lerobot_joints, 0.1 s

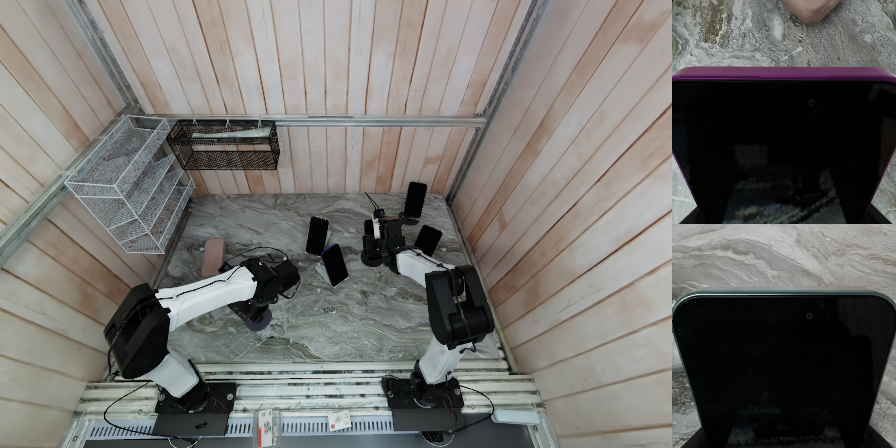R joints 13 98 56 1 2 1, 453 -212 99, 73 13 -67, 17 -99 -1, 71. L joints -45 93 64 -70 -35 -104, 240 197 107, 32 50 -80, 82 -57 -2, 72. Camera -128 -63 888, 64 -1 -77, -2 -100 0
{"right_j1.pos": 12.8, "right_j2.pos": 98.4, "right_j3.pos": 56.4, "right_j4.pos": 0.9, "right_j5.pos": 2.0, "right_j6.pos": 0.8, "right_grip.pos": 76, "left_j1.pos": -45.2, "left_j2.pos": 93.4, "left_j3.pos": 64.1, "left_j4.pos": -70.1, "left_j5.pos": -35.3, "left_j6.pos": -104.2, "left_grip.pos": 77}

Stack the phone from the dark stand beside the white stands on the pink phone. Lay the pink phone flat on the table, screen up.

{"right_j1.pos": 10.7, "right_j2.pos": 98.4, "right_j3.pos": 56.7, "right_j4.pos": -0.5, "right_j5.pos": -6.3, "right_j6.pos": -6.6, "right_grip.pos": 32, "left_j1.pos": -45.6, "left_j2.pos": 90.8, "left_j3.pos": 61.6, "left_j4.pos": -65.0, "left_j5.pos": -36.2, "left_j6.pos": -95.4, "left_grip.pos": 32}
